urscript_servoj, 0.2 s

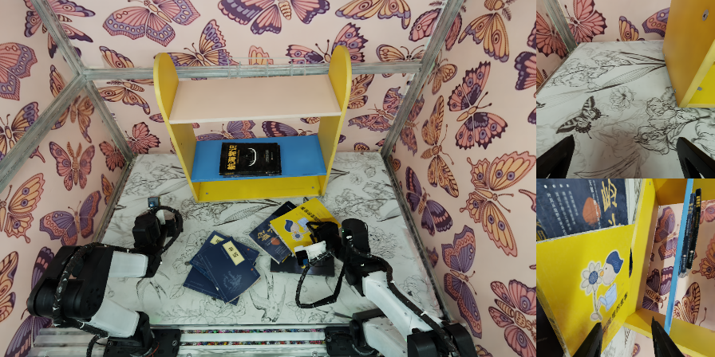R joints 11 57 18 9 -21 -98, 287 -186 117, 72 51 -47, 42 21 88, 43. L joints -4 89 19 47 -11 2, 378 314 82, 92 14 -38, 12 -99 -9, 94. Camera -130 -55 882, 64 0 -77, -1 -100 -1
servoj([0.1870, 0.9953, 0.3169, 0.1535, -0.3691, -1.7140]) # right
rq_move(138) # right
servoj([-0.0614, 1.5611, 0.3393, 0.8286, -0.1976, 0.0279]) # left
rq_move(0) # left

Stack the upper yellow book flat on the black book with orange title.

servoj([0.0012, 0.9212, 0.2824, 0.0891, -0.6329, -1.8969]) # right
rq_move(137) # right
